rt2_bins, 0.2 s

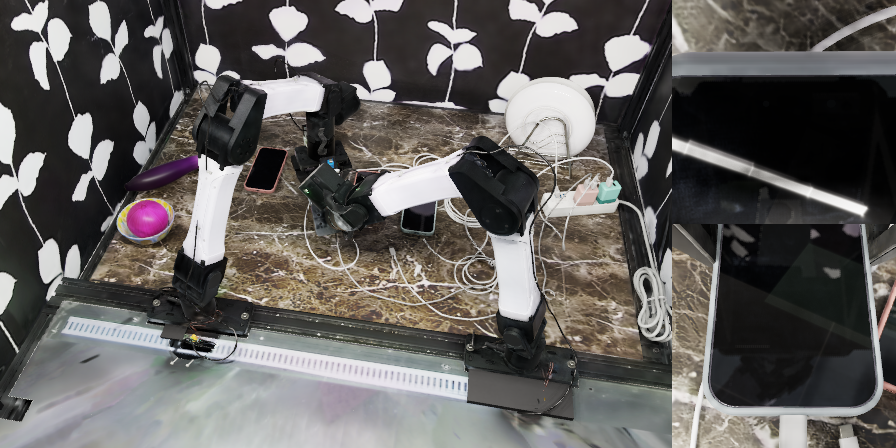R 234 85 84, 64 30 -71, 42 -91 0, 33. L 336 128 72, -2 1 -100, 43 -90 -1, 75. Camera -642 -85 1025, 67 12 -74, 17 -98 -1

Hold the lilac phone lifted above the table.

0 133 129 120 126 129 125 161 128 128 128 128 128 128 159
